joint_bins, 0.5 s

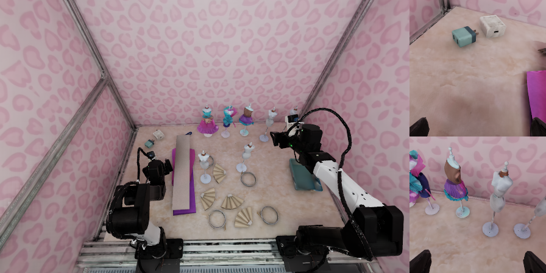R joints 2 76 57 -4 -7 -3, 430 -271 254, 90 15 -40, 17 -99 1, 85. L joints 2 90 24 38 -13 -11, 385 358 74, 84 26 -47, 34 -94 8, 93. Camera -105 90 878, 64 1 -77, -2 -100 -2

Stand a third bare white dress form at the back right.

156 89 112 106 132 130 233 128 128 128 128 128 128 255
